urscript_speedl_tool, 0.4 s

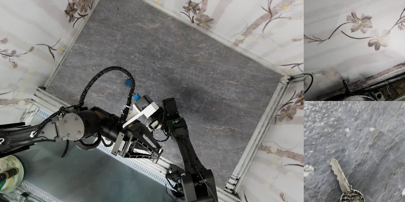R 8 895 -38, -55 83 7, -50 -39 77, 18. L 13 411 -102, 88 -18 -44, -29 -94 -19, 31. Camera 920, 1 100 5, 100 -1 0

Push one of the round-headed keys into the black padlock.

speedl(in_tool([-0.001, 0.000, 0.001, 0.00, 0.00, 0.01]), a=5) # right
rq_move(209) # right
speedl(in_tool([0.000, 0.000, 0.000, 0.00, 0.00, 0.00]), a=5) # left
rq_move(204) # left
